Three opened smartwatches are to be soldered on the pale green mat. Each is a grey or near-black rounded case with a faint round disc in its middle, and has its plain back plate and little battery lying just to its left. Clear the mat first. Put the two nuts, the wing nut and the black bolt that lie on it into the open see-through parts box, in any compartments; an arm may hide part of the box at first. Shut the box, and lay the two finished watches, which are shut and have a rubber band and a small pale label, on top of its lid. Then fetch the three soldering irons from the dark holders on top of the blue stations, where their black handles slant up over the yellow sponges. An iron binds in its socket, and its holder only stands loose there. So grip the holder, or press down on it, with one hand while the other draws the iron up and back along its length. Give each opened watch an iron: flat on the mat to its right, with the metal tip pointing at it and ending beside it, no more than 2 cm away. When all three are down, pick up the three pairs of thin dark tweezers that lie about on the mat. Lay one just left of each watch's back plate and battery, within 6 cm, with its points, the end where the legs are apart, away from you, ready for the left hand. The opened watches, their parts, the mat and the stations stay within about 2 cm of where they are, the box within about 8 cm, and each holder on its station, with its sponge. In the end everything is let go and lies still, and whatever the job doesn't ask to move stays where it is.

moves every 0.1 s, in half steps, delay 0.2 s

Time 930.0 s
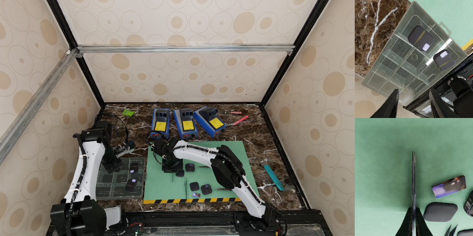C551 R494724338501600497600499502003 L430685329500600504566503425045

R495506507 L497500508
R495506507
R495504507
R495504507
R495504507
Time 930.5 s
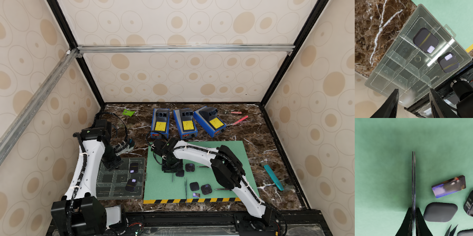C551 R494724338502600498600498502003 L429686331500600505566504425045

R495504507
R495504507501500503514
R495504507501500503513
R499504504502500501510
R492502504
R492504504
R492502504
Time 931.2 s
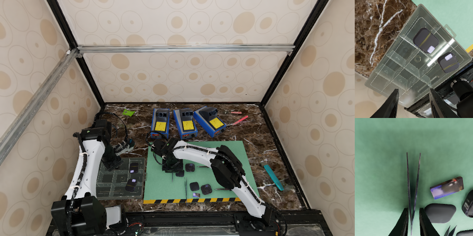C551 R494724339503600498600497502014 L429686331500600505566504425045

R492484504
R492466504
R492432504
R494396504502500507500
R540392500500500504531
R589406495498502499531
R643416487497504497516
R665412497499508502500
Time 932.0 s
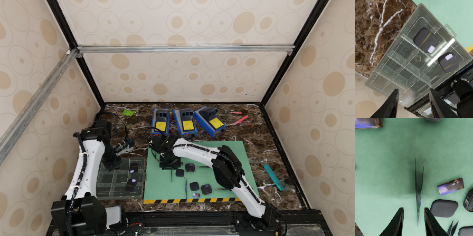C551 R492719341499600501600501502036 L429686331500600505566504425045

R672414502502510505500
R666420500502512505500
R663430497502512505500
R665438491501514503500
R667442487499518502500
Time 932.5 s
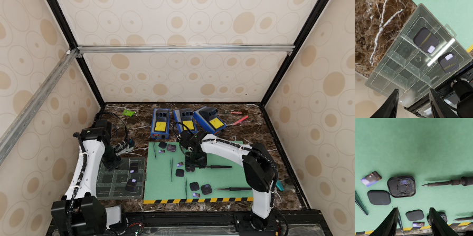C551 R525712341502600498600498491044 L429686331500600505566504425045

R665442487499520502500
R664446484499526502500
R663448479499528502500
R664452471496532500500
R662452471496536500500
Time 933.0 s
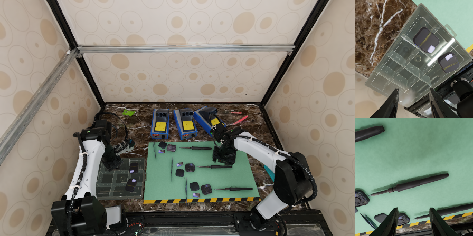C551 R558706344500600501596500471044 L429686331500600505566504425045

R659454469496540500500
R656456466496544500500
R637458465495540502500
R618458469497538503500
R577456477499524504500
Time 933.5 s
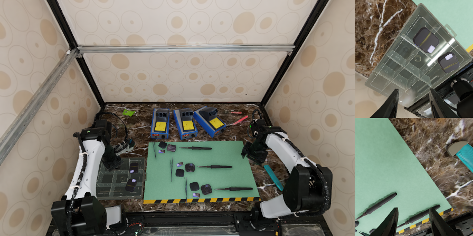C551 R594702345501600501579500439044 L429686331500600505566504425045

R547460481499516504500
R517468478496504505500
R498472476496500505500
R492472476496498505500
R491472478
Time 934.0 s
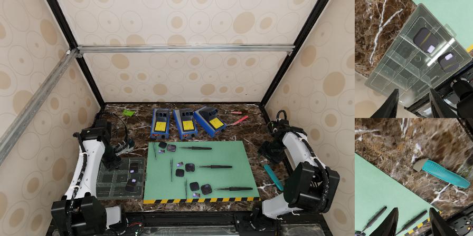C551 R609700345502600502567500426044 L429686331500600505566504425045

R491472478
R491472478
R491474478
R492480480
R493484485
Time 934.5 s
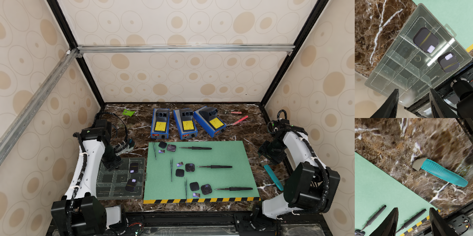C551 R609699344501600501568500426044 L429686331500600505566504425045

R495490492
R496496499
hold
hold
hold
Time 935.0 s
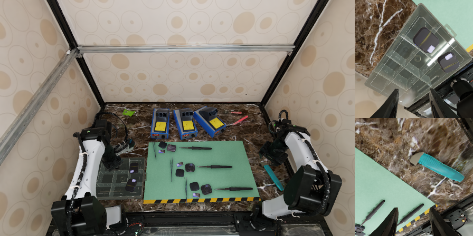C551 R608697342500600499568499426044 L429686331500600505566504425045

hold
hold
hold
hold
hold
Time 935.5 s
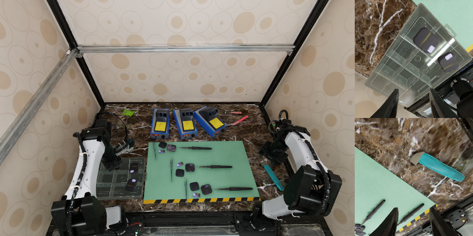C551 R608697342500600500568500426044 L429686331500600505566504425045

hold
hold
hold
hold
hold
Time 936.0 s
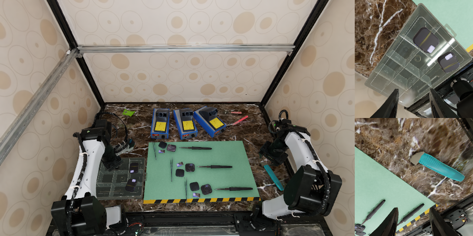C551 R608697342500600500568500426044 L429686331500600505566504425045

hold
hold
hold
hold
hold
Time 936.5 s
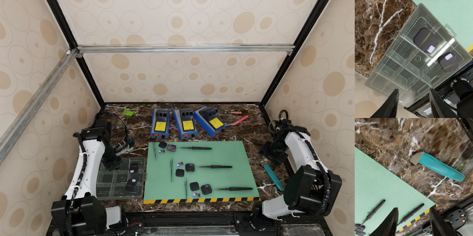C551 R608697342500600500568500426044 L429686331500600505566504425045

done
